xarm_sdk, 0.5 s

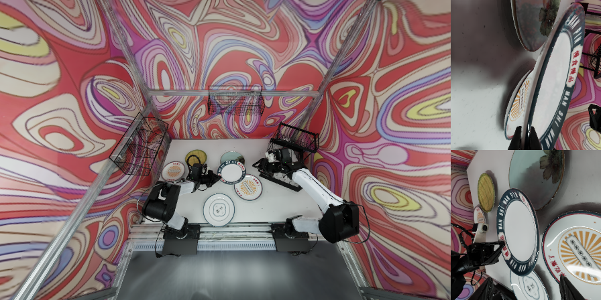R 309 -135 201, 39 63 -68, -16 -67 -72, 61. L 302 98 89, 34 -81 -47, 31 -38 87, 6. Camera -120 63 892, 64 -1 -77, 0 -100 0
right.set_servo_cartesian([309.4, -134.6, 200.8, -133.2, -9.2, -23.4])
right.set_gripper_position(559)
left.set_servo_cartesian([301.6, 97.9, 88.7, 118.4, 7.2, 26.7])
left.set_gripper_position(52)

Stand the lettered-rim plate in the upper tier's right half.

right.set_servo_cartesian([309.3, -134.7, 200.5, -133.3, -9.2, -23.4])
right.set_gripper_position(555)
left.set_servo_cartesian([324.1, 70.5, 124.2, 112.1, 1.8, 24.3])
left.set_gripper_position(0)
